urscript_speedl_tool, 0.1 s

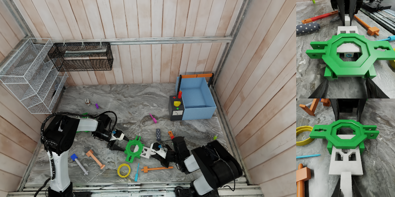R 5 879 318, -82 50 27, 31 0 95, 14. L -157 882 377, 86 43 -29, -32 0 -95, 61. Camera 903, -2 78 63, 100 3 0

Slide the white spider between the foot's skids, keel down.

speedl(in_tool([0.013, 0.001, 0.018, 0.00, 0.00, 0.00]), a=5) # right
rq_move(255) # right
speedl(in_tool([0.000, 0.000, 0.000, 0.00, 0.00, 0.00]), a=5) # left
rq_move(90) # left
